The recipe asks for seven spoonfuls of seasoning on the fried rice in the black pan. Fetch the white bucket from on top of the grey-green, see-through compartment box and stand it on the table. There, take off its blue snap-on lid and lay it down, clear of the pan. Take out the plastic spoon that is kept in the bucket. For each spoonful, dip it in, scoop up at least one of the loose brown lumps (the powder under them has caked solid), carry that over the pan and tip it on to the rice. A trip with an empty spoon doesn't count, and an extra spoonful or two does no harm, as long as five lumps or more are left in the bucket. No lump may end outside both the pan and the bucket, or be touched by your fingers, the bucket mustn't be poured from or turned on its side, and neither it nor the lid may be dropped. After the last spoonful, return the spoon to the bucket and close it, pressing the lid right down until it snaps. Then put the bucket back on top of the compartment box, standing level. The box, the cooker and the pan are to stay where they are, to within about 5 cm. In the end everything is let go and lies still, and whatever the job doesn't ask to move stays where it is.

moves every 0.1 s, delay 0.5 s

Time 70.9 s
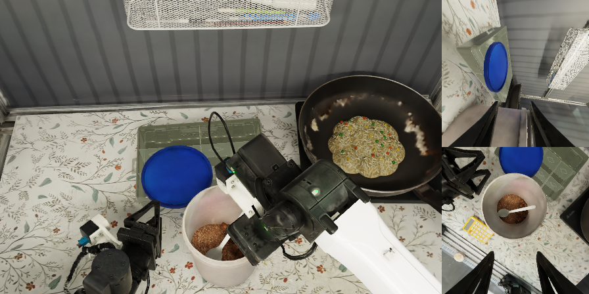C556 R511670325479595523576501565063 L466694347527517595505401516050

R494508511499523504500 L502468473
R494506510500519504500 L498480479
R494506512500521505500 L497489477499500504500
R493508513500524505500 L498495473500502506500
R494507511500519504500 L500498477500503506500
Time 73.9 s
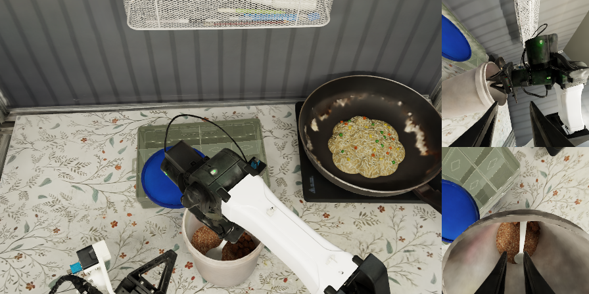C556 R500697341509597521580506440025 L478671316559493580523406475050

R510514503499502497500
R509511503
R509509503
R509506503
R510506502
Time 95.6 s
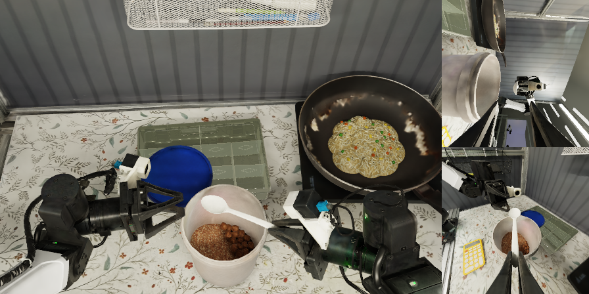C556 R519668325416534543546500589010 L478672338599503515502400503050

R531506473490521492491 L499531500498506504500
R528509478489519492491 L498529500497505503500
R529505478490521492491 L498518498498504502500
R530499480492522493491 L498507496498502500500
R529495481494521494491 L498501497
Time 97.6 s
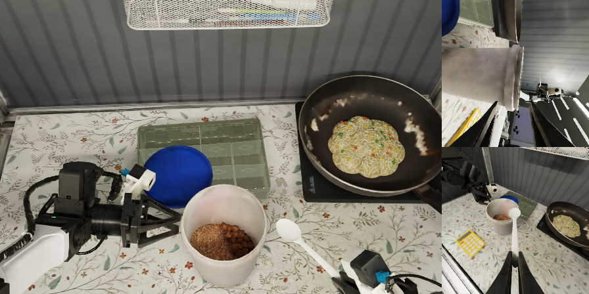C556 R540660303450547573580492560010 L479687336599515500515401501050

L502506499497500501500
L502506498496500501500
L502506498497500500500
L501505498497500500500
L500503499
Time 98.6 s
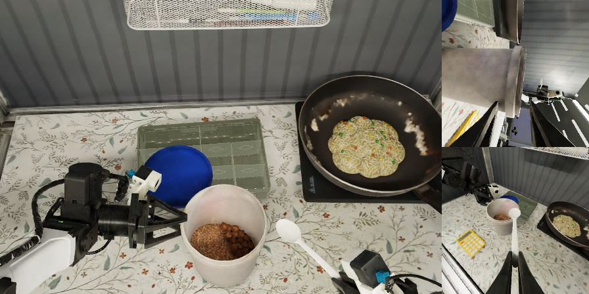C556 R540660303450547573580492560010 L481688337599515501515401504050

L500499500501501500469
L500500500500500500478
L500500499500500500478
L500500500499500500478
L500495499
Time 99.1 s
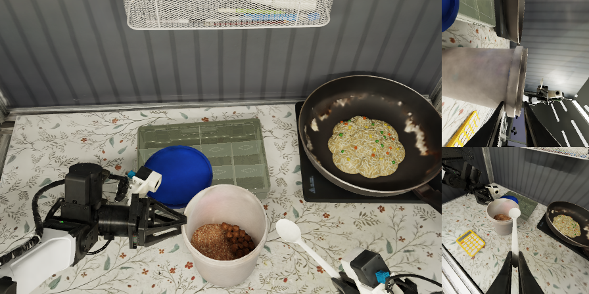C556 R540660303450547573580492560010 L481688337599515501515401503023

L500490499499499498490
L501485497499494497490
L502481494500489496490
L505480491501483497490
L506480492500479497490
L507481494501476497490
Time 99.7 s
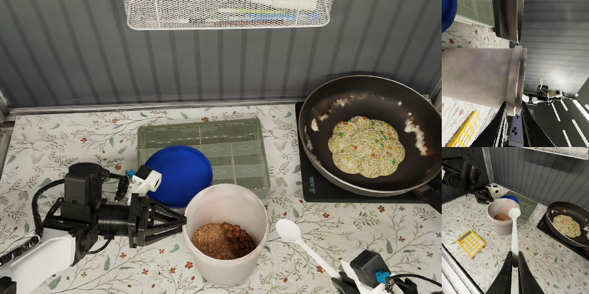C556 R540660303450547573580492560010 L481688337599515501515401503023

L507482497502474497490
L506482500502472497490
L505483502503471497490
L505484505503469497490
L504485507504468497490
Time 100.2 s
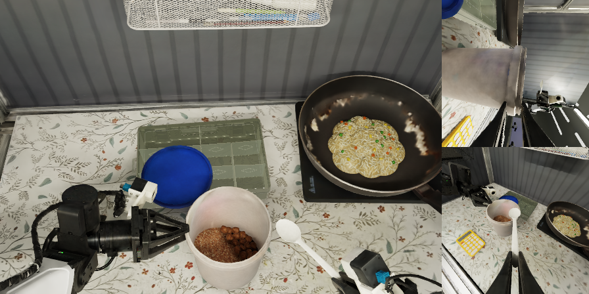C556 R540660303450547573580492560010 L484688331597515521514401507023

L503485509504467496490
L500486511504465496490
L499486512504464496490
L497487513504463497490
L495487514504463497490
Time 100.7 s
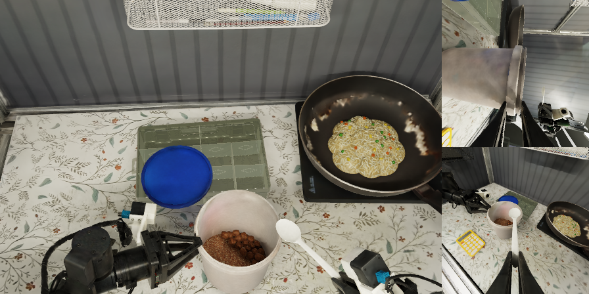C556 R540660303450547573580492560010 L490687325589517542514402511023

L494487515504462497490
L495487517504462497490
L497486519504461497490
L497486519504461497490
L496486518504462497490
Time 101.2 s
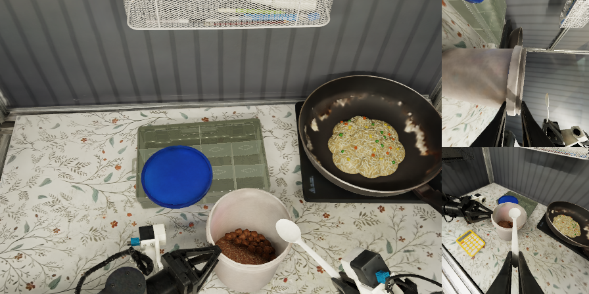C556 R540660303450547573580492560010 L497687322573518566513402512023

L496486516504462497490
L497486515504463497490
L499485513504463497490
L499485512503465497490
L494485509503472496490
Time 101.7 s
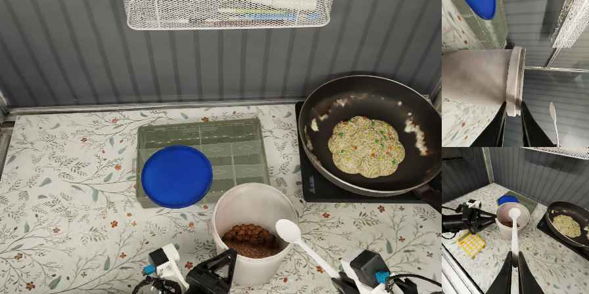C556 R540660303450547573580492560010 L505687323544516588510401513023

L490490507503477496490
L488493506502481496490
L491494506502483497490
L493495505502486498490
L493497503501489498490
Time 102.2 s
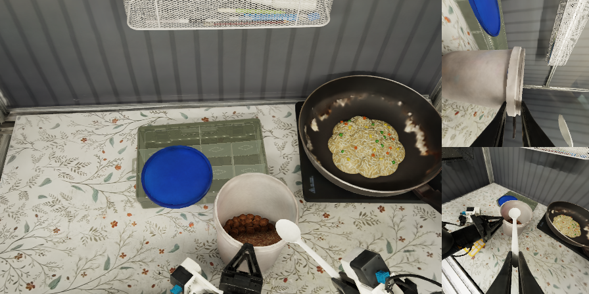C556 R540660303450547573580492560010 L510687325516515598508401514023

L492500503501492499490
L492502503500493500490
L493503502500494501490
L493503502500495502490
L493503502500495503490
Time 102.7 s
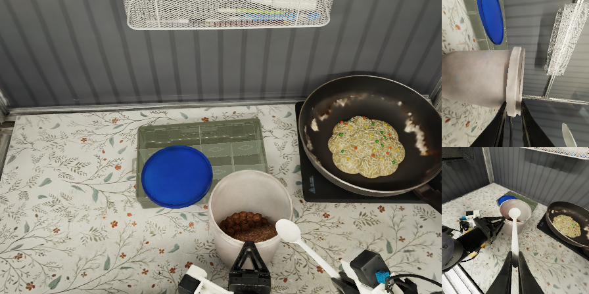C556 R540660303450547573580492560010 L510688326504515599502401515023

L493503502500495503490
L493503502500495503490
L493503502500496503490
L494503502501496503490
L494503502501497503490
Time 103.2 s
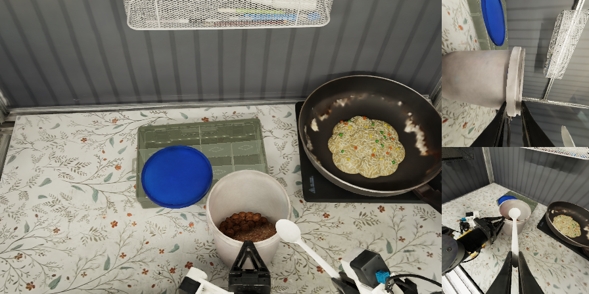C556 R540660303450547573580492560010 L510688326502515599500401515023

L496503501500497502490
L497502500
L499502500
hold
hold
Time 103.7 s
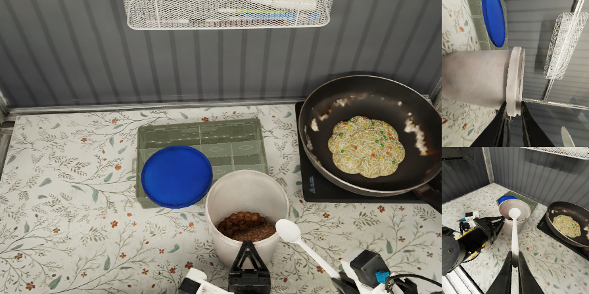C556 R540660303450547573580492560010 L509688326499514599500401514023

hold
hold
hold
L500501500500501501534
L500501500500501501534
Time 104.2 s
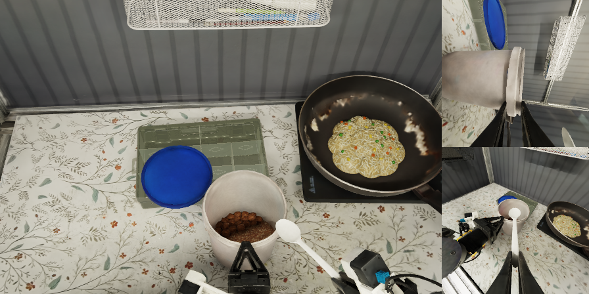C556 R540660303450547573580492560010 L508688326498514599500401514023

L501500500500501500528
L501496500
L501495500501501496500
L501495500501501496500
L501495501501501496500
L502493496502501496500
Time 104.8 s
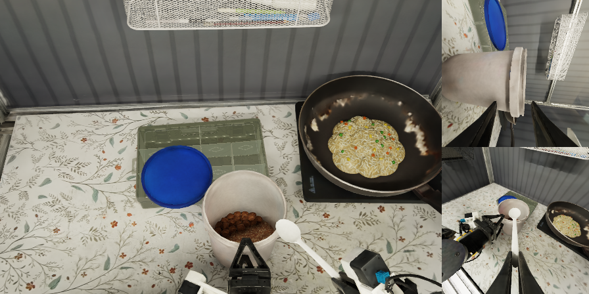C556 R540660303450547573580492560010 L508690326497515599505401516055

L502493492502502497500
L501493484503503498500
L500492479503504498500
L494488480503511497500
L486483485502516495500
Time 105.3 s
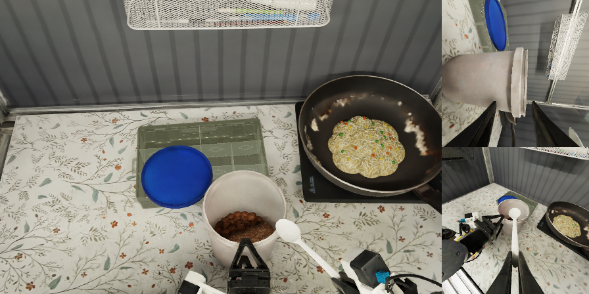C556 R540660303450547573580492560010 L508690326498515599504401515056

L480480494501521494500
L485479499500525493500
L489481504499528494500
L494485504499530496500
L497487504499532497500
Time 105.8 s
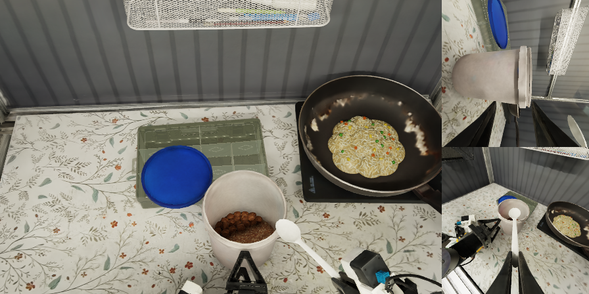C556 R540660303450547573580492560010 L505693320506515599509401514056

L499489503499533497500
L501490503499534497500
L503490502499535497500
L504491501500537498500
L504493499500537499500
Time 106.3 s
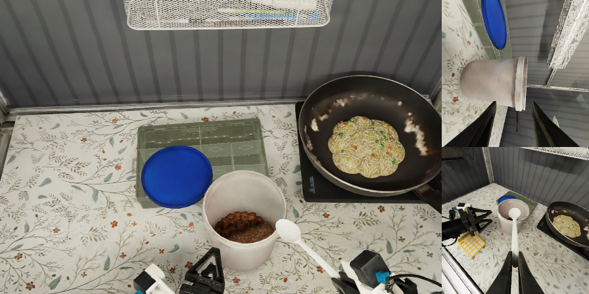C556 R540660303450547573580492560010 L493690322532519593510402516056

L505493498500538499500
L507492497501539498500
L509489500502539497500
L511485503503539497500
L512481505504539496500
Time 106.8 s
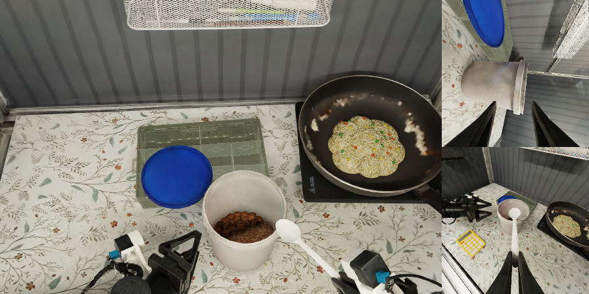C556 R540660303450547573580492560010 L485690330558522579513402517056

L510480505504538496500
L515484503504534496500
L518489500503529497500
L517491495502522497500
L516492494502515498500
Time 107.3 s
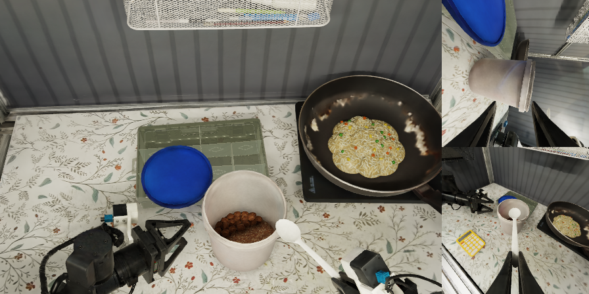C556 R540660303450547573580492560010 L481691337581524553518403516056

L515492494502510498500
L515492497502507498500
L514492499502506498500
L514491500502505498500
L514490502503504498500
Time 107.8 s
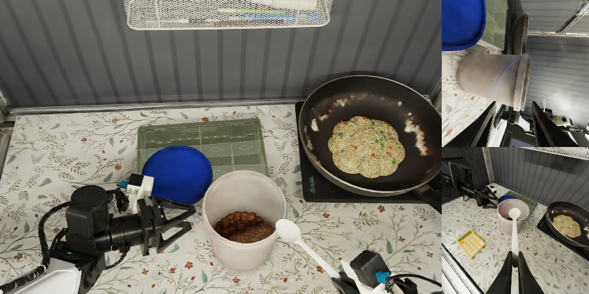C556 R540660303450547573580492560010 L484690340593521529519402510056

L516489502503504498500
L513489503503503498500
L510489504503502497500
L507488504503502497500
L506488504503502497500
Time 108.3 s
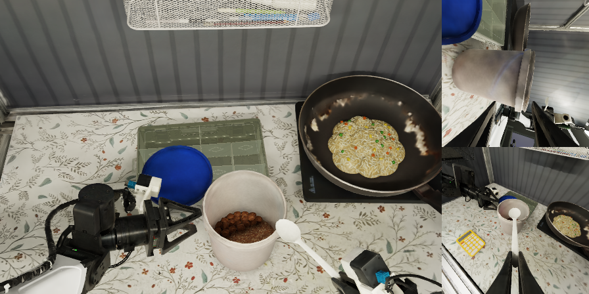C556 R540660303450547573580492560010 L488691339594522526520403510056

L506487504503502497500
L506487504503502497500
L506489503503502498500
L505492500502502498500
L503496498
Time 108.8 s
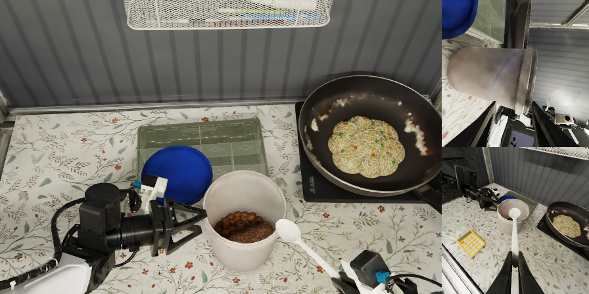C556 R540660303450547573580492560010 L489691340594522525520403511056

L501499498
hold
hold
hold
hold
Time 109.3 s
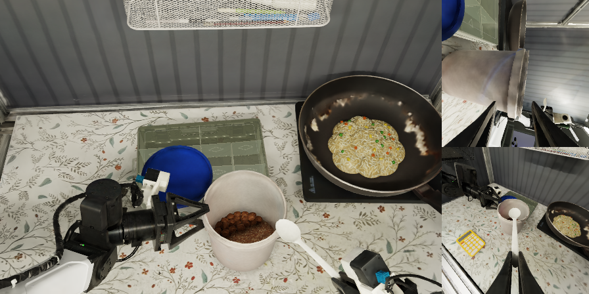C556 R540660303450547573580492560010 L490688341595519525518402507056

L499501500500500501460
L500501500500500501460
L499501500500500501463
L499501500500500501477
L500501500500500501478
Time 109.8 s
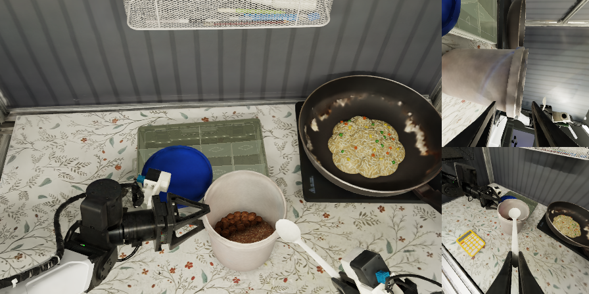C556 R540660303450547573580492560010 L491688340595519524517402508047

L500501500500500501478
L501499496502499502490
L503497493504499503490
L506495487507499505490
L508493481510499506490
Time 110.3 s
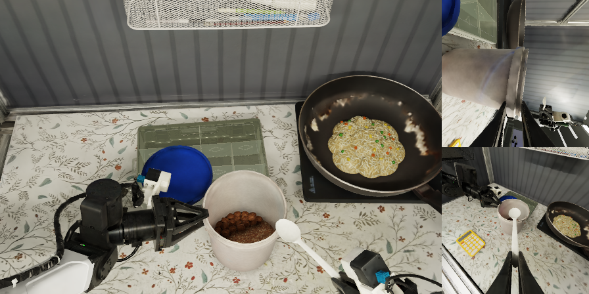C556 R540660303450547573580492560010 L491688341595519524518402507024

L509493477513499507490
L508493476514499507490
L507494477515499507490
L507495477515499507490
L506496477515499508490
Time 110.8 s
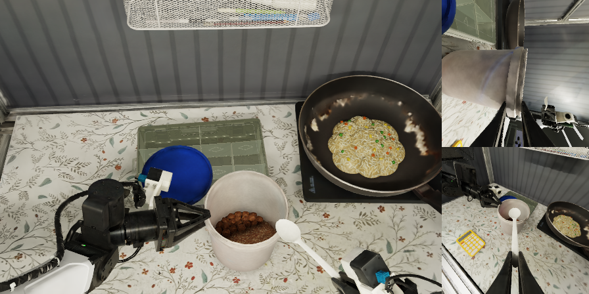C556 R540660303450547573580492560010 L493687338594521525522402500023

L506497477515499508490
L506499478515498508490
L505501478515498508490
R495505500497502499491 L505502478515498507490
R490510499493504498491 L505504479515498508490
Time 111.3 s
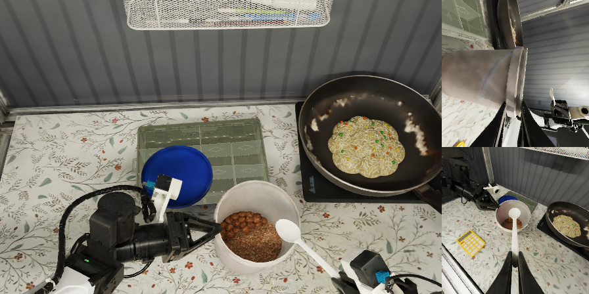C556 R540660303450547573580492560010 L497684331593525528530406485023

R484517501488508496491 L502504486511498506490
R485521504484513495491 L499505492507498504490
R490527512481516492491 L495505498503497502490
R495530518479516491491 L495505499502497502490
R498531522479515490491 L495505498502497501490
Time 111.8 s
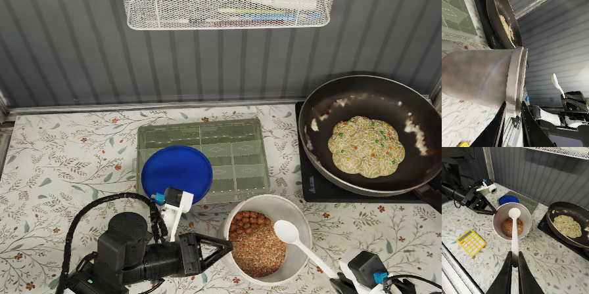C556 R535661302448550569578493563010 L502683321591528531539414467023

R498531523479512490491 L495505498502497501490
R498531521481509491491 L495505499502498501490
R497528518482507493491 L496504501
R499523510486505494491 L497504502
R501520505489504496491 L497504502
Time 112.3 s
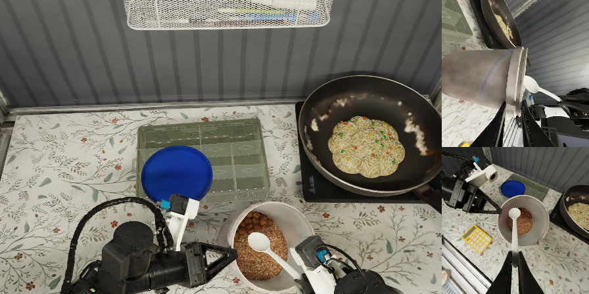C556 R526672308462571559583498555010 L503683320590529532540416464023

R503518502492503497491 L498504502
R504517502493503497491 L498504502
R504515502494503498491 L499504502
R504513502496503498491 L499503501
R504512502497503499491 L499503501
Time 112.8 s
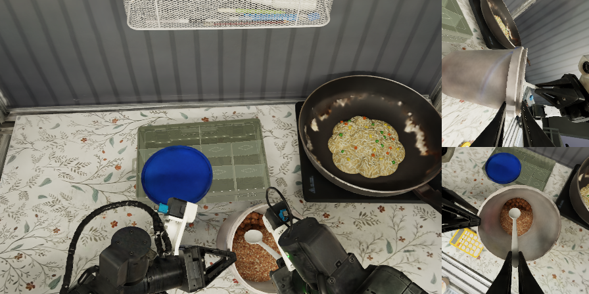C556 R522680316472582550586499550010 L502683319590528533539416463023

R504513502498502499491 L499503501
R505516502497502498491 L499503501
R506519501496502498491 L499503501
R507520500496502497491 L499503501
R508518498496502497491 L499503501
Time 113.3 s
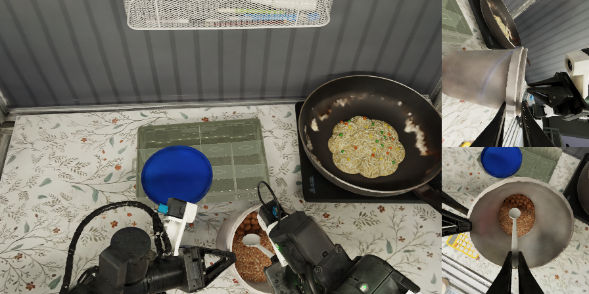C556 R521683317473584547587500550010 L502683319590528533540416462023

R508515496496502497491 L500503501
R508514496496502497491 L500503501
R509514495496502496491 L499503501
R509514495496502496491 L499503501
R508512496496502497491 L500503501
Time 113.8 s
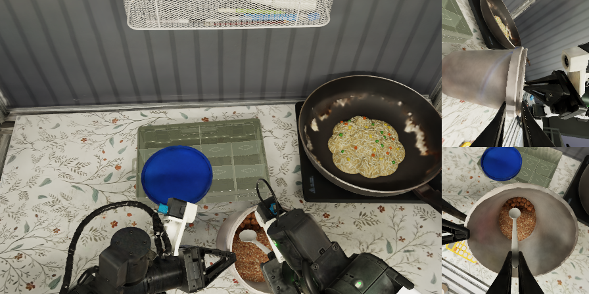C556 R520685319472583548587501549010 L502683319590528533540416462023

R506508497497501498491 L500503501
R505505497497501498491 L500503500
R503503497 L500503500
R502502497 L499503501
L499503501
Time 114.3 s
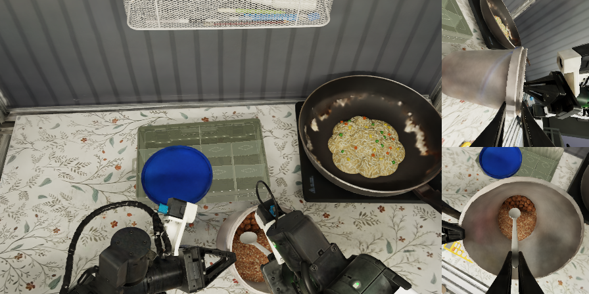C556 R521687319473584547587501549010 L502683319590528533540416462023

L500503500
R499498500 L499503500
R499498501 L499503500
R499498501 L500503500
R499498501 L500502500
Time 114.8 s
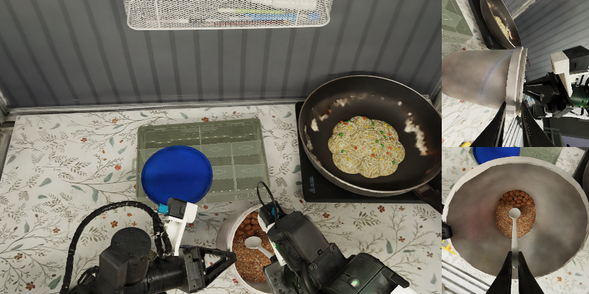C556 R522689318476586545588500548010 L502683319590528533540416462023

R499498501 L499502500
R499498501 L499502500
R499498501 L500502500
R499498501 L500502500
R499501502501501501491 L500502500
R498504503500501502491 L499502500
R498509505499503503491 L499502500
R498514506499504503491 L500502500
R497518508499505503491 L500502500
R496519509499504503491 L500502500
R495514511501503504491 L500502500
R495510513503502504491 L500502500
R495507512504501504491 L500502500
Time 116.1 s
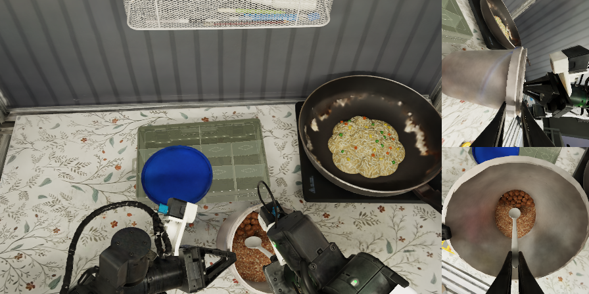C556 R522690319475586545589502546010 L502683319590528533540416462023

R495506513505501503491
R495504513507501503491 L500502500
R495503513508501503491 L500502500
R496501513508501503491
R496499514509501503491 L500502499
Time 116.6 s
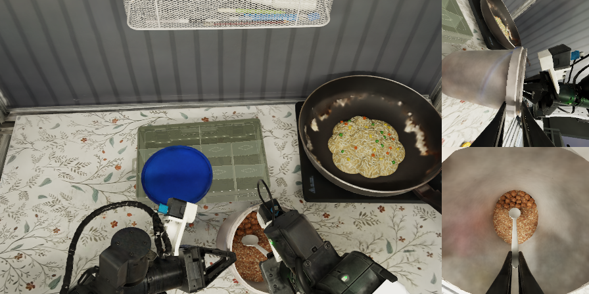C556 R520694322473585545590505544010 L502683319590528533540416462023

R496500514509501503491
R498503513508501502491 L500502499
R498506511507501502491 L500502499
R498508511506501501491 L500502498
R500507509505501500491 L501502497
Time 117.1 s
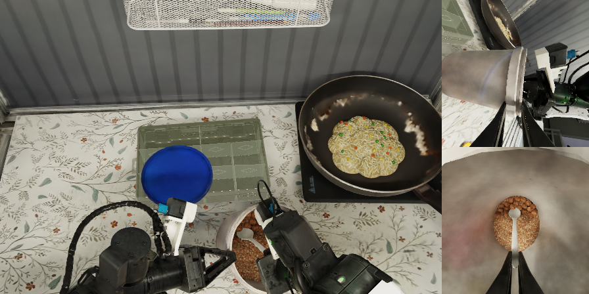C556 R518695325470581550590506544010 L502683319590528534540417462023

R501506508504501499491 L501502496
R502504506504501499491 L501502496
R502502505504501500491 L501502495
R503498504505501500491 L501502495
R503495503506501501491 L502502495
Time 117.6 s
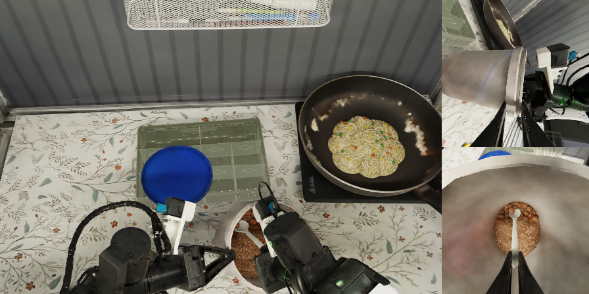C556 R517695327468578554590507543010 L502683320589528536541417463023

R504490501508501501491 L502502495
R505486499509501502491 L502502495
R507481496510501502491 L501501496
R507478494511500503491 L501501497497501500490
R506477492511500503491 L501501497497500500490
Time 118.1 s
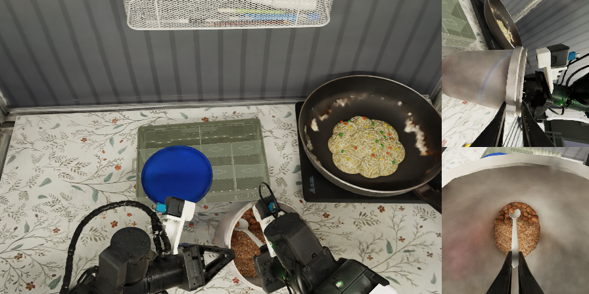C556 R517695327468577555590507543010 L502683320589528536541417462023

R505479490511500502491 L501502498497500500490
R505480489511500502491 L500502499497500500490
R507480488512500502491 L499501500497500500490
R509480488513500503491 L500501499497500500490
R509479488514500504491
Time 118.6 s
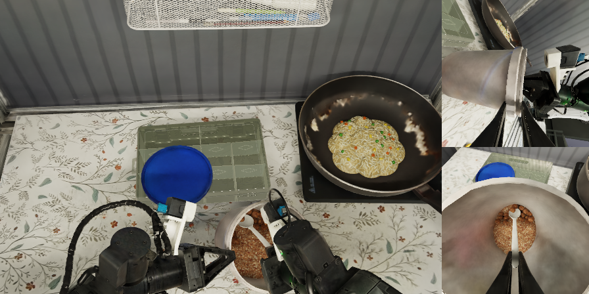C556 R520690325466571562590506542010 L502683320589528535541418461023

R510480485514499504491
R510482484514499504491
R510484485513499503491
R506488492510500502491
R505490494509500502491
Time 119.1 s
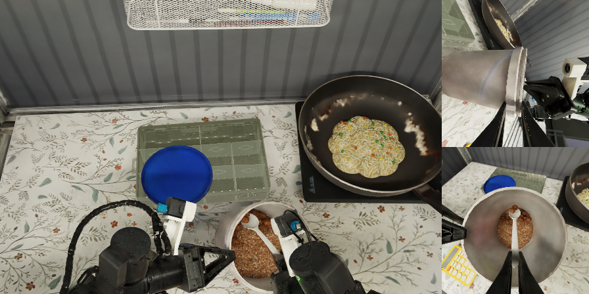C556 R523684319463562569590504544010 L502683320589528535541418461023

R505492495508500502491
R505493493508500502491
R504491494508500502491
R504492494508500502491
R504493495507500502491
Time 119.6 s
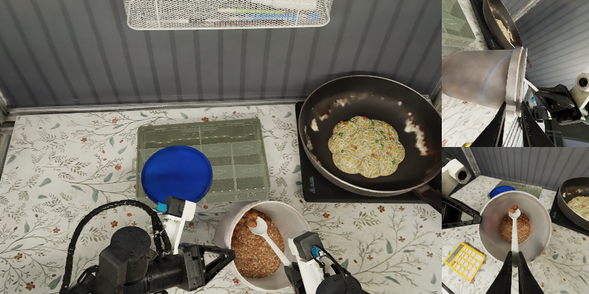C556 R526680313460554574589504545010 L502683320589528535541417462023

R505493495507500502491
R503493497506500501491
R502495498505500500491
R501498500504500500491
R501499501504500500491
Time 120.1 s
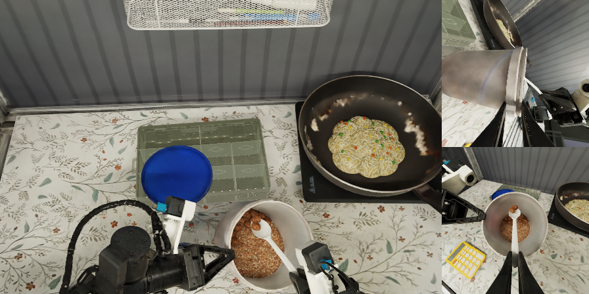C556 R528678310458549576588503547010 L502683320589528535541417462023

R501499501504500500491
R501498501504500500491
R500496501503500501491
R499495501
R499496501
